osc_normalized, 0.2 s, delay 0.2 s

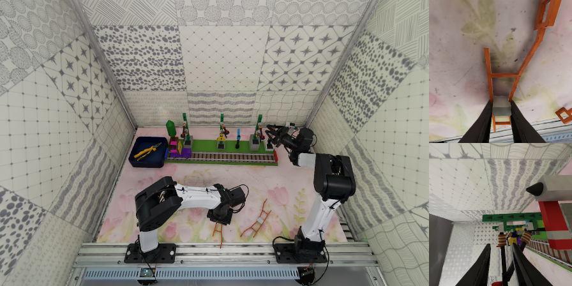R 518 -234 211, 71 70 -2, -1 -2 -100, 36. L 129 18 15, -2 -2 -100, -29 -96 2, 28. Camera -135 44 878, 64 0 -76, 0 -100 0

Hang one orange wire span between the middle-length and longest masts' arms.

[-0.068, -0.032, 0.028, -0.017, 0.011, -0.001, -0.28, 0.002, -0.002, 0.036, 0.000, 0.000, 0.000, 1.00]
